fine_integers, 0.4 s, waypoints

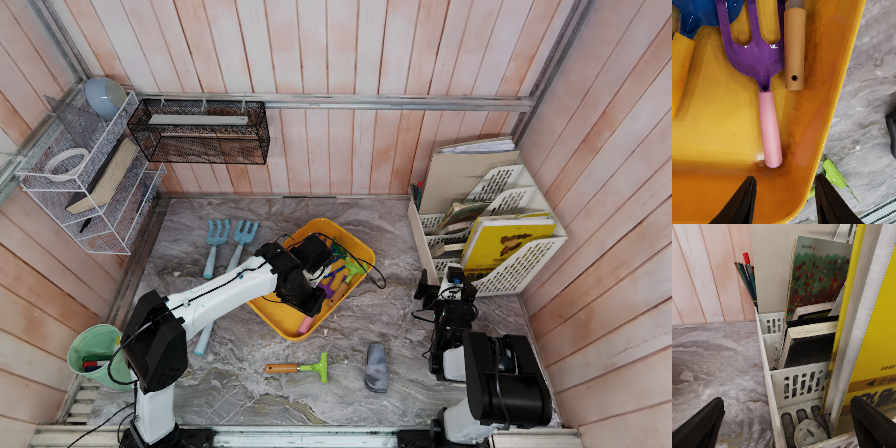R 368 -344 126, 98 -15 -15, -15 -99 1, 89. L 291 -2 110, 8 -18 -98, -52 -85 11, 42. Camera -82 -72 933, 61 1 -79, 1 -100 0
36768,-34405,12628,23042,-1607,19774,8880,29108,-198,11017,28741,-7941,1910,4191

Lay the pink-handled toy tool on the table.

36769,-34403,12648,23034,-1610,19781,8880,29697,196,11436,29093,-7070,2051,4242
